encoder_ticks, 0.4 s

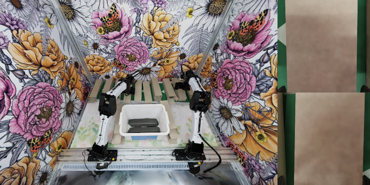R joints -10 141 129 -55 -12 -5, 566 -360 76, 42 14 -90, 1 -99 -15, 89. L joints -19 135 121 -54 -10 -15, 525 153 72, 39 5 -92, -4 -100 -7, 90. Camera -176 30 853, 67 2 -74, 0 -100 -3
1936,3647,3511,1417,1913,1987,89,1834,3587,3419,1431,1936,1880,90

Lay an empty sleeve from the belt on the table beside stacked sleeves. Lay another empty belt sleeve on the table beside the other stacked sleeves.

1935,3653,3504,1414,1922,1988,77,1838,3610,3433,1444,1930,1880,77
